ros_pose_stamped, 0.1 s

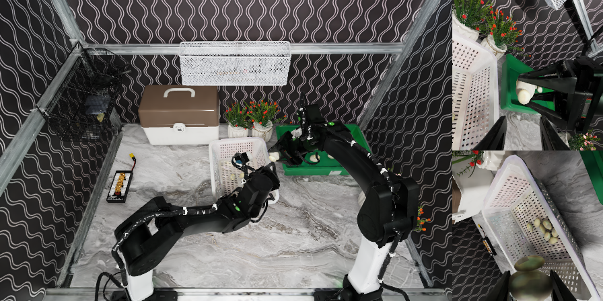R 425 -111 185, 28 55 -79, -43 -66 -61, 42. L 361 -77 199, 90 -38 -21, -12 -68 73, 38. Camera -124 56 884, 63 0 -78, 0 -100 0
right_pose: {position: {x: 0.4251, y: -0.1111, z: 0.1852}, orientation: {x: -0.908, y: 0.262, z: -0.063, w: 0.320}}
right_gripper: {position: 0.0421}
left_pose: {position: {x: 0.3609, y: -0.0771, z: 0.1989}, orientation: {x: 0.760, y: 0.168, z: 0.511, w: 0.366}}
left_gripper: {position: 0.0375}

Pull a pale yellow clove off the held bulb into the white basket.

right_pose: {position: {x: 0.4257, y: -0.1070, z: 0.1898}, orientation: {x: -0.907, y: 0.252, z: -0.066, w: 0.330}}
right_gripper: {position: 0.0351}
left_pose: {position: {x: 0.3638, y: -0.0770, z: 0.2017}, orientation: {x: 0.755, y: 0.173, z: 0.513, w: 0.371}}
left_gripper: {position: 0.0381}
